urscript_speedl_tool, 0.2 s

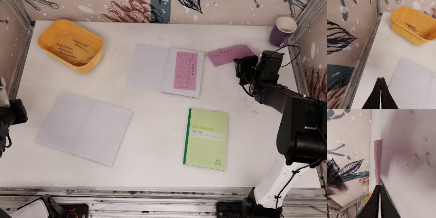R 306 783 536, -25 52 81, 17 85 -50, 1. L -441 729 321, -15 71 69, 98 -1 22, 0. Camera 854, 3 92 40, 100 -3 0

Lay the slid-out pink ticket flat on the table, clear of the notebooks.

speedl(in_tool([0.088, -0.007, 0.023, -0.01, 0.15, 0.10]), a=5) # right
rq_move(255) # right
speedl(in_tool([0.000, 0.000, 0.000, 0.00, 0.00, 0.00]), a=5) # left
rq_move(255) # left
